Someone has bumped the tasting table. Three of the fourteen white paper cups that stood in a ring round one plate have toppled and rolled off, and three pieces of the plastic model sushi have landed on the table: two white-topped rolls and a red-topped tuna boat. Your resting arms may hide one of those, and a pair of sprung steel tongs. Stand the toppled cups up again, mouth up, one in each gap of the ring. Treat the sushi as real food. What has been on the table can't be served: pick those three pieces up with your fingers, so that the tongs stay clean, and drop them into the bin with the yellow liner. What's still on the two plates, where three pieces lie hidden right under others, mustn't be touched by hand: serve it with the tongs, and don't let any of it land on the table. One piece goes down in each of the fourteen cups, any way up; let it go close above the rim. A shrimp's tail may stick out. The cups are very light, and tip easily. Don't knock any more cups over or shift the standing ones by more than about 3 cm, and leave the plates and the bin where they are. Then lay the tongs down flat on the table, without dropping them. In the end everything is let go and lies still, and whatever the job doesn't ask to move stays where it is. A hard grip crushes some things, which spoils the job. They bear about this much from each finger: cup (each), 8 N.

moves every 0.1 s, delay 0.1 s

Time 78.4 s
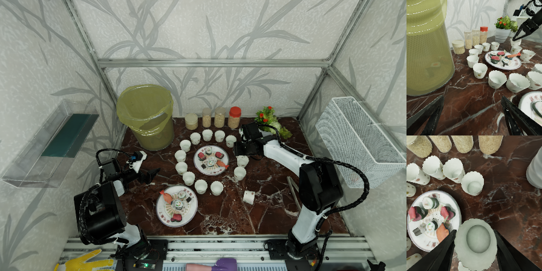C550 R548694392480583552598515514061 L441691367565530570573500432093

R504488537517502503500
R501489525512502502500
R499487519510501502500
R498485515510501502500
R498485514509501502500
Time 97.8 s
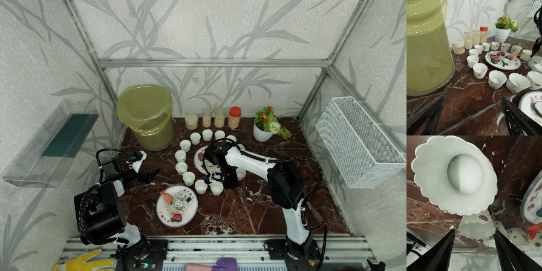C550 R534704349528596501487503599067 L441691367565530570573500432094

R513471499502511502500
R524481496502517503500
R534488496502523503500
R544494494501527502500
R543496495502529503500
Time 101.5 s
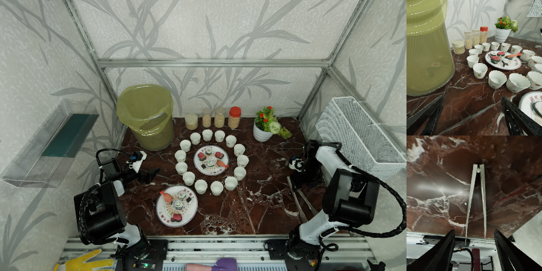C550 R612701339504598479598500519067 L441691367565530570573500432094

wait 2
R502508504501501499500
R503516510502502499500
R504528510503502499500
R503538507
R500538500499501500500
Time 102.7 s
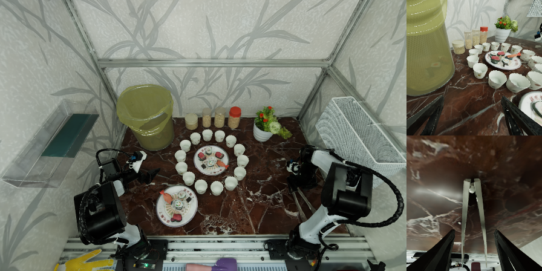C550 R613714341504598481599499517067 L441691367565530570573500432094

R498509495
R498508495497500500500
R498508494497500501495
R498508493496499501495
R498507494497499501494
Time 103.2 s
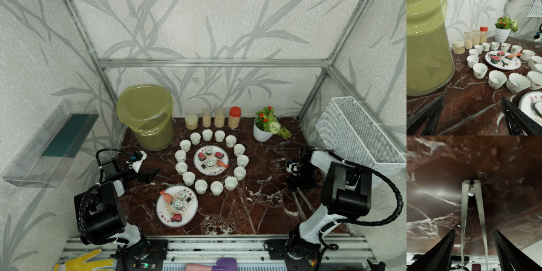C550 R613715341504598480599499516063 L441691367565530570573500432094

R499505496498499500494
R499502498499499500494
R500500500500499500494
R501500500500500500494
R500500500500500500494
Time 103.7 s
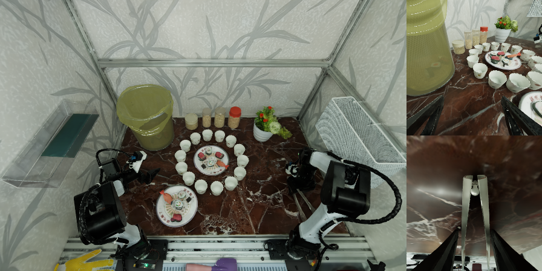C550 R613716340504598478599500516053 L441691367565530570573500432094

R500500500500500500494
R500500500500500500494
R500500500500500500494
R500500500500500500494
R500500500500500500494
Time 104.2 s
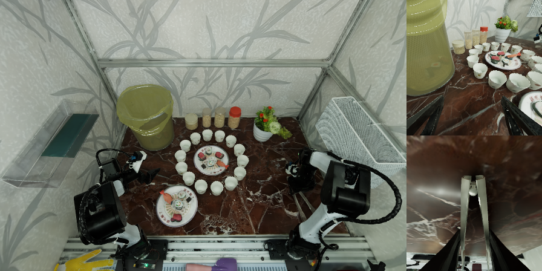C550 R613716340504598479599500516043 L441691367565530570573500432094

R500500500500500500494
hold
hold
hold
hold
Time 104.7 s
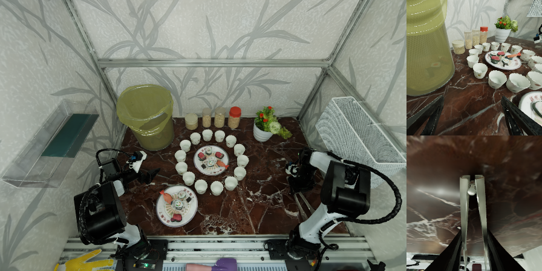C550 R613716340504598479599500516038 L441691367565530570573500432094

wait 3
R500492495498499500500
R499485490497499500500
R499477487497499501500
R500469486
R502462486
R504459486
R504460481
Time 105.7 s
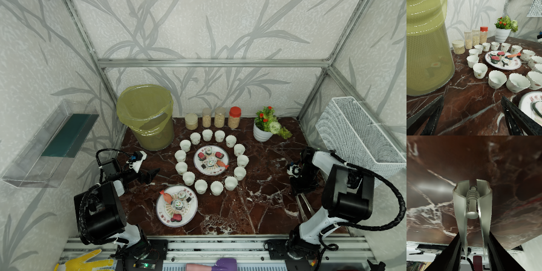C550 R613709335503597476599501517038 L441691367565530570573500432094

R503461478
R503460478
R502458480
R503460488500499499500
R504464494502499499500
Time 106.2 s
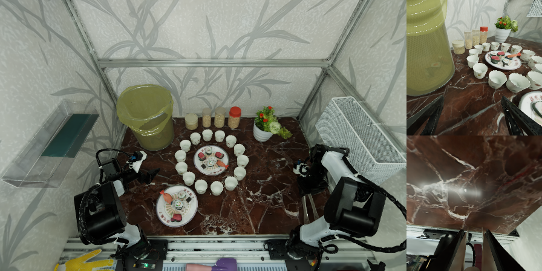C550 R614696330502597477599502516037 L441691367565530570573500432094

R503474496
R503483495
R501488494
R502489495
R502489497
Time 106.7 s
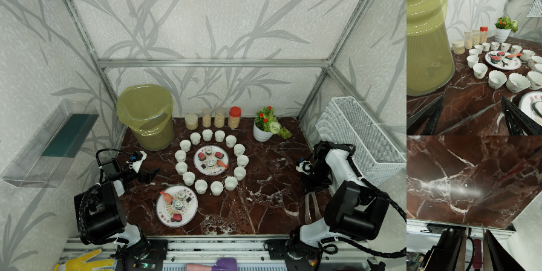C550 R614693330502597477599502517037 L441691367565530570573500432094

R502489497
R502490498
R501494499
R501498499
hold
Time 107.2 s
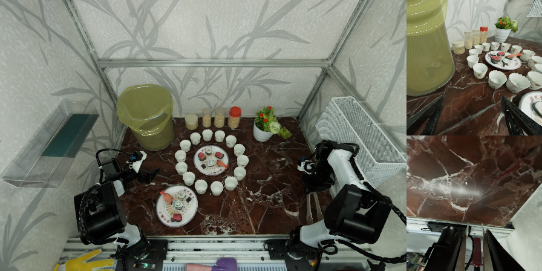C550 R614690329503598479599501517037 L441691367565530570573500432094

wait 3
R493498505502501501500
R486496509503501502500
R473492518507501504500
R461488525510500505500
R448484534514500508500
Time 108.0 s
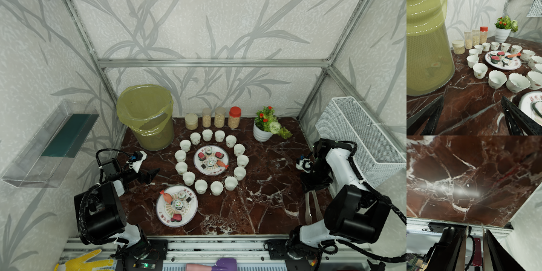C550 R610688333503598482598500520037 L441691367565530570573500432094

R441480539516500509500
R436478543518499510500
R435478546519499510500
R434479548520498511500
R434479550520498511500
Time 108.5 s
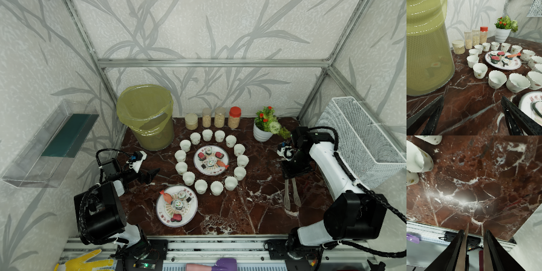C550 R588679347497600502596502529037 L441691367565530570573500432094

R433481552520498512500
R431483554519497512500
R430483555520497512500
R429482555520496512500
R428481555521496513500
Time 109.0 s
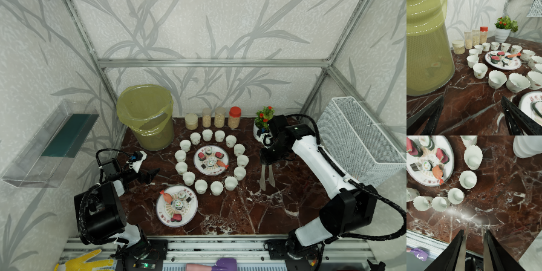C550 R564672362488597522592503539037 L441691367565530570573500432094

R427480556521495513500
R427480557522495513500
R426479557523495513500
R426479556523495513500
R425477556523495513500
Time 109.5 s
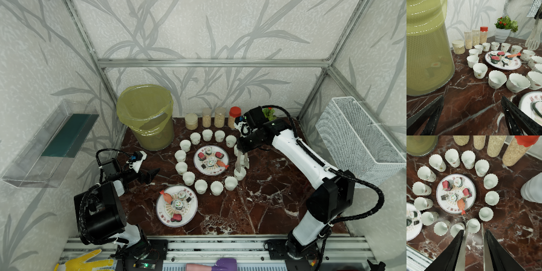C550 R539668378475589539587503549037 L441691367565530570573500432094

R426477556523495512500
R427477554523495512500
R435480548521495512500
R442483542518495511500
R455488533515497510500
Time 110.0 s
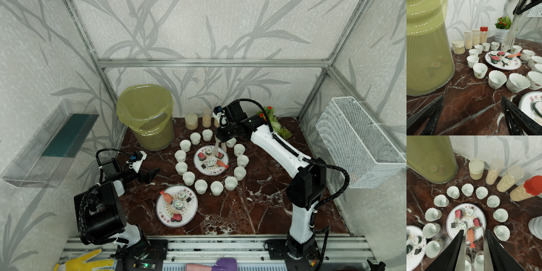C550 R516665393464578552583500556037 L441691367565530570573500432094

R463492527513498509500
R473500517510498507500
R478507513508498506500
R482507510506499505500
R484505508505499504500
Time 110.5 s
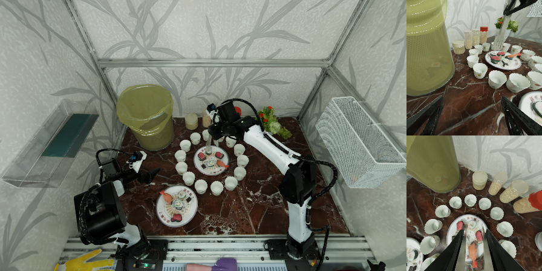C550 R511667397462574555582500557037 L441691367565530570573500432094

R484497509506499505500
R484496509506499505500
R484497509506499505500
R484497508506499505500
R486498508505499504500
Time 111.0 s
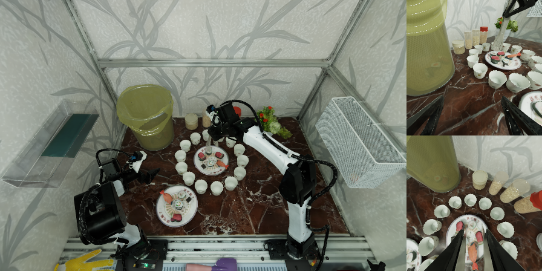C550 R510666398460572557582499558037 L441691367565530570573500432094

R489500507504499503500
R494499506503500503500
R497496504502500502500
R499495503
R500495501
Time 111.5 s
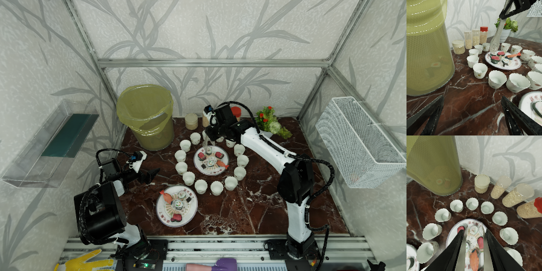C550 R507668399459570558581499558037 L441691367565530570573500432094

R500496501
R500496501
R500496501
R500496501
R500497500
hold
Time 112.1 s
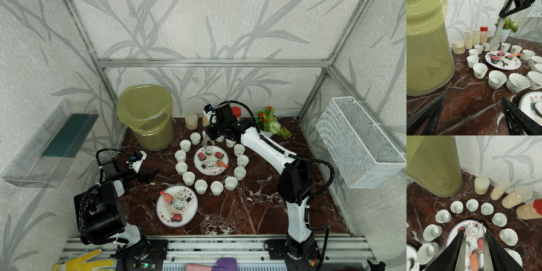C550 R507666400458569559581499558037 L441691367565530570573500432094

R501502499
R501502499
R501502499
R500502499
R501502499
R501502499
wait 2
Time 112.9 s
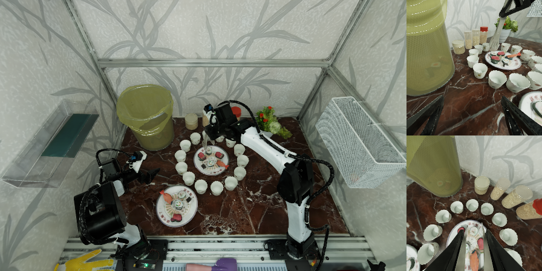C550 R507666400458569559581500558037 L441691367565530570573500432094

R500503497498500499500
R500506494497500498500
R499505494497500498500
R497503495497500498500
R496501496
R496500497
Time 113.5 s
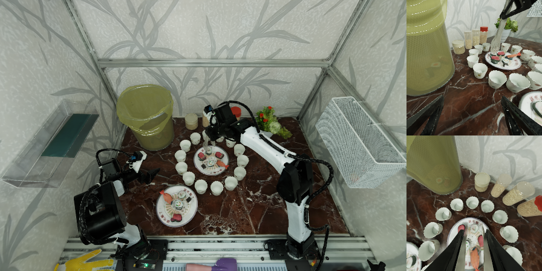C550 R507668399460572557581500558037 L441691367565530570573500432094

R497501497
R498500498
R497502500501500500500
R497504501
R497508502
